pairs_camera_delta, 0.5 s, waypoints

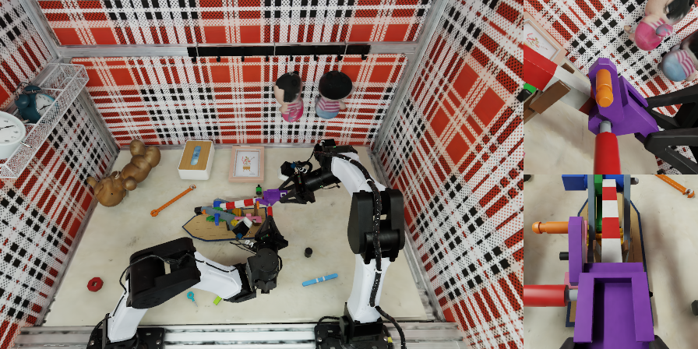R 67 63 868, -82 40 41, -6 -77 63, 40. L 25 137 831, 8 -75 66, 64 -46 -61, 0. Camera 879, -1 -64 -77

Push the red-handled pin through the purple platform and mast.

R: position x=+1 y=+2 z=+0 rotation rx=-0.7 ry=-0.2 rz=-0.2 grip=-40 | L: position x=+0 y=-9 z=+11 rotation rx=+0.1 ry=-0.5 rz=+0.7
